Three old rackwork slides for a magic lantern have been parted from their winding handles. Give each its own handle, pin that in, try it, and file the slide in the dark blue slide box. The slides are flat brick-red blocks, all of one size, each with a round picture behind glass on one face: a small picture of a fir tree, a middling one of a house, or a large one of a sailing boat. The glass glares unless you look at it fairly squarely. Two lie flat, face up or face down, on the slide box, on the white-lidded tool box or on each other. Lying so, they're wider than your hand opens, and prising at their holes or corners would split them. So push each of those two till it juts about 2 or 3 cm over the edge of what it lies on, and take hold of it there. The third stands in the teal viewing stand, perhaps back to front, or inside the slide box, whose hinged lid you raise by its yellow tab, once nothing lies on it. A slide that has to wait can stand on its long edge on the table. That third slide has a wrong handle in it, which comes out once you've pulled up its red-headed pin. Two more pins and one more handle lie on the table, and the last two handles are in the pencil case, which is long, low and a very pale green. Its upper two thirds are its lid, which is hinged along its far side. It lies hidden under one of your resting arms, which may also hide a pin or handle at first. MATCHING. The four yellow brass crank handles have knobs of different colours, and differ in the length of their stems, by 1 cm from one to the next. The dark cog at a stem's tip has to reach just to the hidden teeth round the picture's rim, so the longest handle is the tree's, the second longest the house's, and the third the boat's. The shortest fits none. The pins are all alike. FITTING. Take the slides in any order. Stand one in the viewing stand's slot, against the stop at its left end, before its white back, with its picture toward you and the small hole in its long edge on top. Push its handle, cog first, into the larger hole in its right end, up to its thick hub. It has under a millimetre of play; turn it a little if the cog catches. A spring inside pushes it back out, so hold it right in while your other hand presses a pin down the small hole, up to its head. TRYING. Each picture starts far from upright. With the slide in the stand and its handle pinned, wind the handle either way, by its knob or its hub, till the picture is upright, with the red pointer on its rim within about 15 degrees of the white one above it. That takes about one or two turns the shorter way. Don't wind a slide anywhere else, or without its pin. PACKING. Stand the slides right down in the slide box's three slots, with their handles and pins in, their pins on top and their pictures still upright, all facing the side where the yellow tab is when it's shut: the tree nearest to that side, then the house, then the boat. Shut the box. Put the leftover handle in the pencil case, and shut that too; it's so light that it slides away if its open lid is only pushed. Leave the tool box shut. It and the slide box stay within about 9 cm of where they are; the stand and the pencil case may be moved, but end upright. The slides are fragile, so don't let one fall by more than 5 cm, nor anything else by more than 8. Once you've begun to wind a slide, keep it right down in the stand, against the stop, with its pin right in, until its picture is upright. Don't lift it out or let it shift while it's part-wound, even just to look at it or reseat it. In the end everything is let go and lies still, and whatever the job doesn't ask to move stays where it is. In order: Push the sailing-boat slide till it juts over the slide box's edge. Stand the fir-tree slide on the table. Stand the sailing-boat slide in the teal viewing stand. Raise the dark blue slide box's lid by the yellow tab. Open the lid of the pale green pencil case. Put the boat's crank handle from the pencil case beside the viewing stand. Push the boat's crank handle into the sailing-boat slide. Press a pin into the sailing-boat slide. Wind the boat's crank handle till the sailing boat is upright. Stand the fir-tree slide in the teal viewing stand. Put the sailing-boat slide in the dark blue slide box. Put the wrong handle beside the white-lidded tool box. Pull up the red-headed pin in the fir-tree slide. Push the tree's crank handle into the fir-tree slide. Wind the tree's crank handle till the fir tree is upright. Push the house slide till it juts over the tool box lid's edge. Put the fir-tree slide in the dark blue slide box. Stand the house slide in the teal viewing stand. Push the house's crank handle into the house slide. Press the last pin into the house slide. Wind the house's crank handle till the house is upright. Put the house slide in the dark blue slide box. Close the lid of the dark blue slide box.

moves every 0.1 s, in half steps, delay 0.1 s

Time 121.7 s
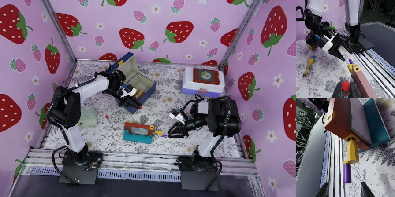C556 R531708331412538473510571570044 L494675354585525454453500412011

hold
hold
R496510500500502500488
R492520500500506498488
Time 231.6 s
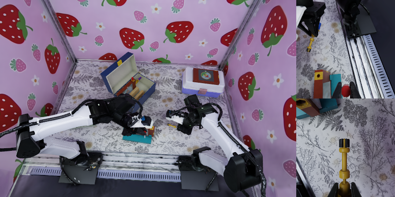C556 R544705337470595511539502592018 L501676320571568482475501403011

R454508492509480514490
R449514489507478514490
R454510492507480512490
R458504502507484512490
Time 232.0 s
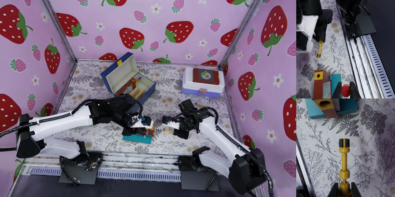C556 R539709333467594508528502596018 L501676320571568482475501403011

R460502506507488512490
R464500510507490512490
R466498508506492510490
R468496508505492510490
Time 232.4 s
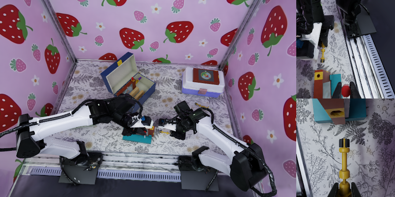C556 R535711332465594506522502598018 L501676320571568482475501403011

R468496508505492510490
R470498508505492510490
R474494507505494510490
R480492507505496510490
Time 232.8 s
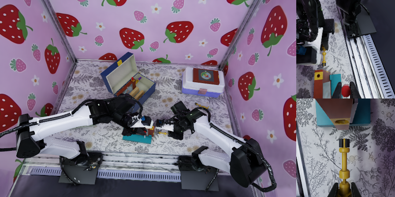C556 R532712332465594504517502598018 L501676320571568482475501403011

R484492507505498510490
R486490505505498510490
R486490505503498510490
R486490503502498508490
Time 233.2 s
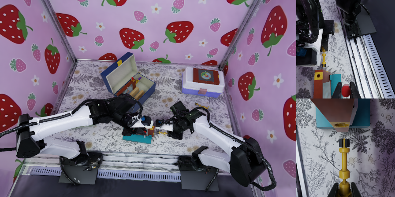C556 R532712333464593505517501599018 L501676320571568482475501403011

R488492505502498508490
R492492504502498506490
R494494504
R498496502
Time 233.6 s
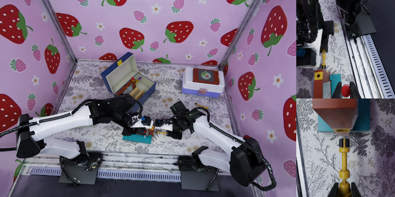C556 R530711333462592505516502599018 L501676320571568482475501403011

R500496502
R500496502
hold
hold
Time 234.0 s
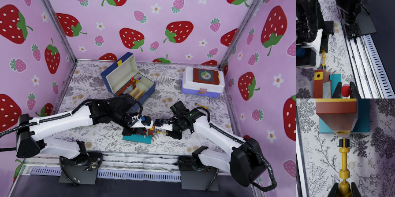C556 R530711333461592505516502599018 L501676320571568482475501403011

hold
R496498500
R492496500
R492496500
R494496502
R496496504
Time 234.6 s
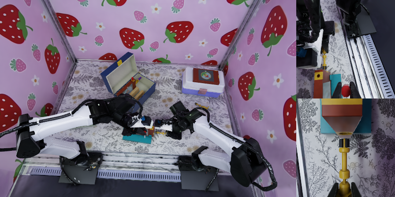C556 R529711332461592504515502599018 L501676320571568482475501403011

R496496504
R496496504
R496496506
R498496506
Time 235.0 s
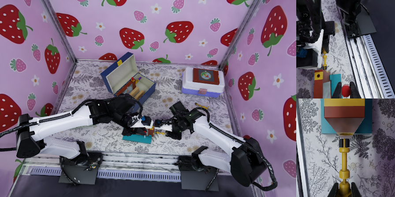C556 R529711332461592504515502599018 L501676320571568482475501403011

R498498506
hold
hold
hold
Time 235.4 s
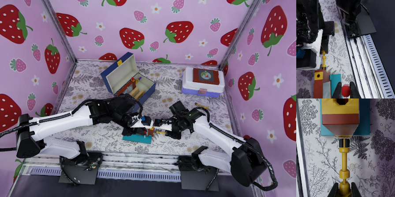C556 R529710333460592505516502599018 L501676320571568482475501403011

hold
R500500502
R496500502500502498490
R492500502
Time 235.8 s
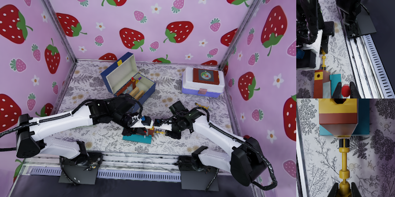C556 R529710333461592505516501599018 L501676320571568482475501403011

R492500502
R492500502
R492500502
R494500502
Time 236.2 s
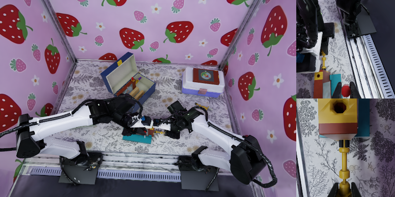C556 R527710333461592505516502599018 L501676320571568482475501403011

R496500502
hold
hold
R496500502
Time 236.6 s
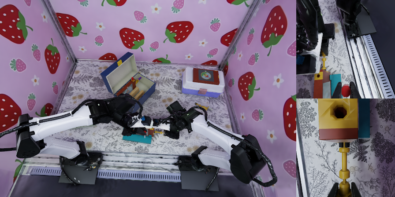C556 R527711333461592505516502599018 L501676320571568482475501403011

R492500504
R488500507
R484500507
R484500505
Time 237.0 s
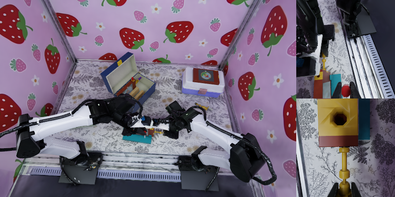C556 R526711333461592505516502599018 L501676320571568482475501403011

R484500505
R484500505
R486500505
R486500505
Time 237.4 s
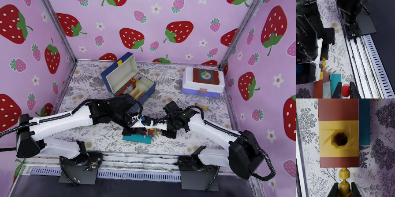C556 R523711334461592505516502599018 L501676320571568482475501403011

R484500505
R486500505
R484500507
R486500505
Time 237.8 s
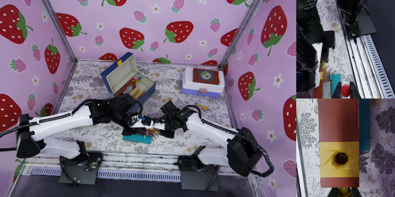C556 R520711334461592505516502599018 L501676320571568482475501403011

R486500507
R486500505
R484500505
R486500507
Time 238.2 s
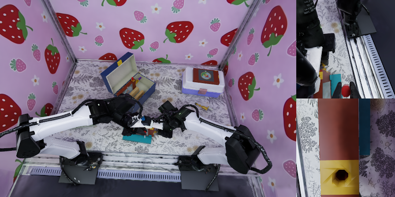C556 R518711335461592505516502599018 L501676320571568482475501403011

R484500507
R484500505
R486500505500500502490
R492500504
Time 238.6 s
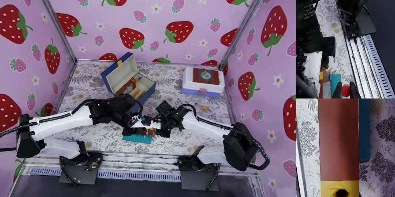C556 R515711335461592505516502599018 L501676320571568482475501403011

R496500502
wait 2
R498500502500500500519
R498500502500500500519
R498500502500500500517
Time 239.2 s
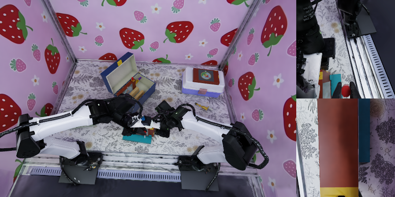C556 R515711335461592505516502599027 L501676320571568482475501403011

hold
R504502496
R504502496
R519486489498498498500
R533470482496496496500
